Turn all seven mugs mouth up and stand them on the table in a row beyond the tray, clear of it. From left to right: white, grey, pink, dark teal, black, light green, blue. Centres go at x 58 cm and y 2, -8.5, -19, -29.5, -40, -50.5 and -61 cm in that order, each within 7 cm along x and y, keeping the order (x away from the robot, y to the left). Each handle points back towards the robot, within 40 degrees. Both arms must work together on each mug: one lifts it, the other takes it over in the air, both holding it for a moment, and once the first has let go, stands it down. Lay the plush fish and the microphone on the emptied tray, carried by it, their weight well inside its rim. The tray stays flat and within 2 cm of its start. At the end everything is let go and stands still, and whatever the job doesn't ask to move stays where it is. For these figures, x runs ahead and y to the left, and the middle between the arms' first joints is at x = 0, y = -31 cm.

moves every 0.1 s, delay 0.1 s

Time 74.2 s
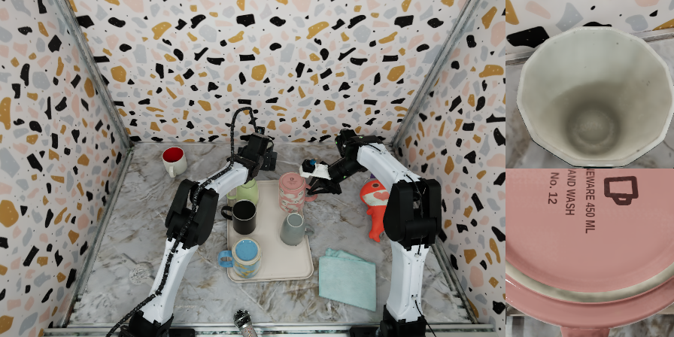C550 R550689385435576496496502600015 L509697429517561578598497481094

R484443498486514518490 L482450481503498479500
R482446498484516521490 L479450482503497477500
R480449500483518523490 L481450481503497474500
R479449502483519525490 L485450479503498472500
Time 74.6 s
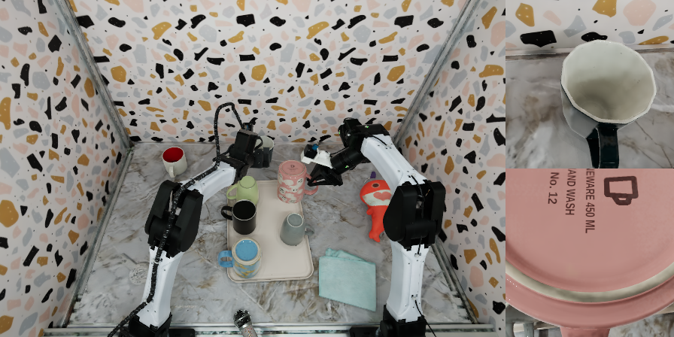C550 R548680384430571495510517598015 L502686423525557579597479485094

R479447504485520526490 L491452476503498470500
R479445505486520526490 L493453475503498469500
R479443504488519526490 L496455473503498469500
R479436504491519527490 L497456473503497469500
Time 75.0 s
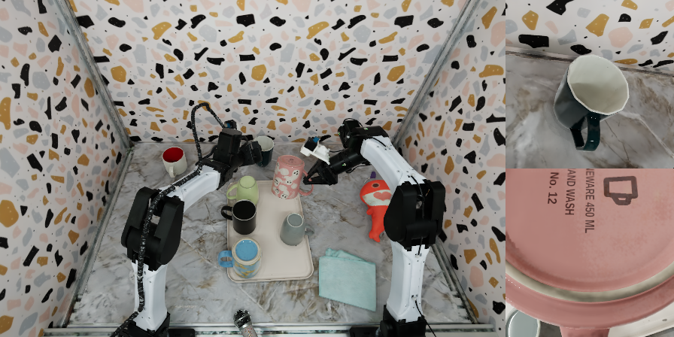C550 R544679385422563496529541586015 L499676415536549580588454489094

R479432503493518527490 L500457471504497468500
R479430504494517528490 L501458471504496468500
R479431505495516528490 L503460470504496468500
R481433506495515528490 L505460471504496468500
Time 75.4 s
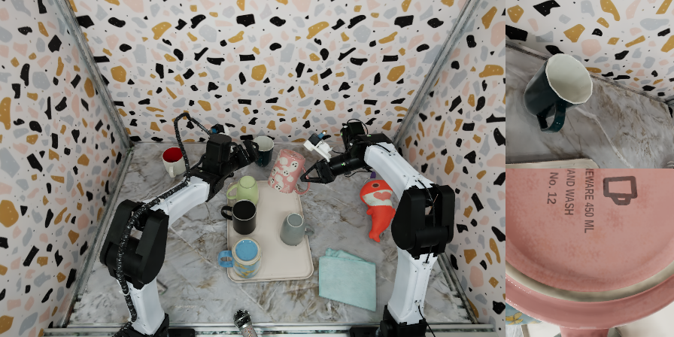C550 R542675385416554505543560568015 L498668406543537582572431494094

R483434506496514527490 L508463470504496468500
R483433506497513527490 L511464468504497468500
R484431505499512526490 L513467469504496468500
R484429504500511526490 L511469470504495468500
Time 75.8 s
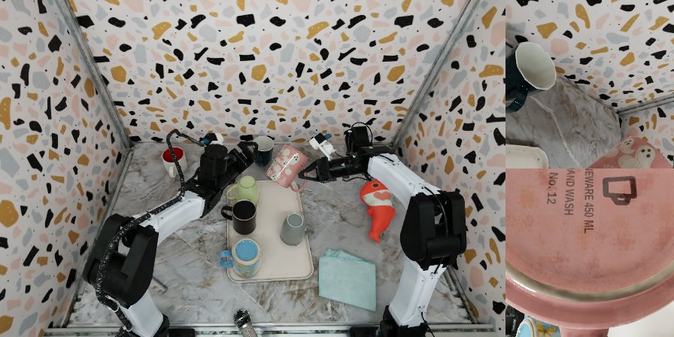C550 R540673386412545516547578542015 L501661397549524584550413496094

R484427504502510526490 L511473473504494468500
R485427503503510526490 L510476474504493468500
R485427503504510525490 L511478476504492468500
R488429502510505520490 L504479484505493476500
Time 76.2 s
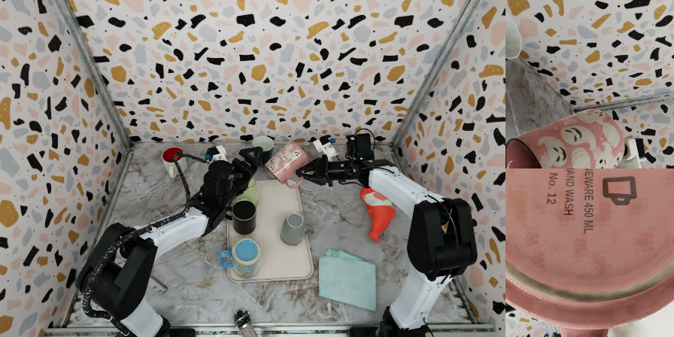C550 R538671387410537524542589519015 L507659389550513586528404498094

R489428504512506518490 L503480486505493477500
R492431504516504515490 L498482491505494483500
R493433502516505514490 L501488490503494483500
R493434502516505514490 L505493489502495484500
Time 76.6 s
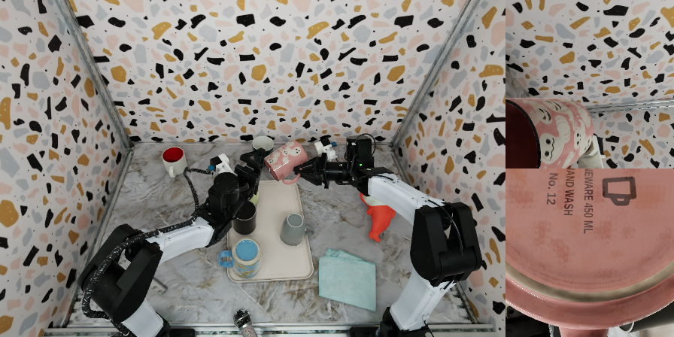C550 R536668387409530529532595502015 L510655385547500588508400496094

R493435502516506513490 L506497489502495485500
R494435502518504512490 L503502492501496488500
R495434502520504511490 L501506494500496490500
R496434502521503511490 L500505495500496491500
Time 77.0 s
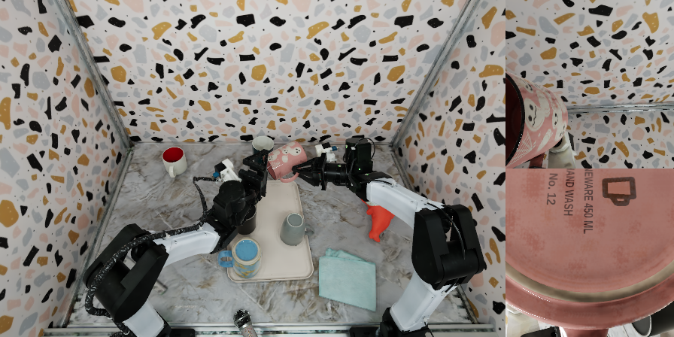C550 R535668388410528534527596491015 L513653382544494590495400495094

R496434501522504510490 L503504494500496491500
R495433500522503510490 L504506494500497491500
R495433500522503510490 L503507494500497492500
R496433500524502509490 L500506496500497495500
